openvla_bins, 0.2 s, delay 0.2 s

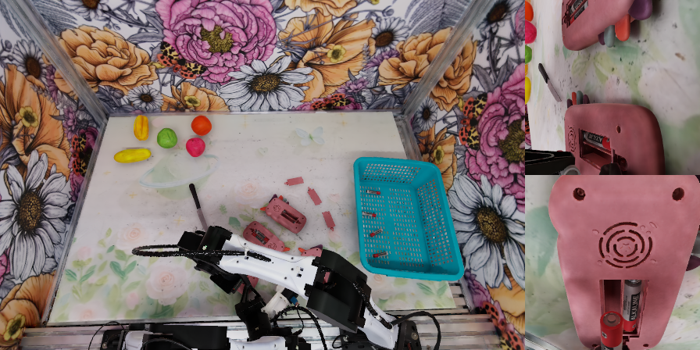R -62 275 750, 13 56 82, 60 -70 38, 9. L -38 306 756, -27 -49 83, 38 74 56, 0. Camera 843, 1 -48 -88

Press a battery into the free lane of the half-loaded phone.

128 129 131 128 128 128 0 128 128 128 128 128 128 0
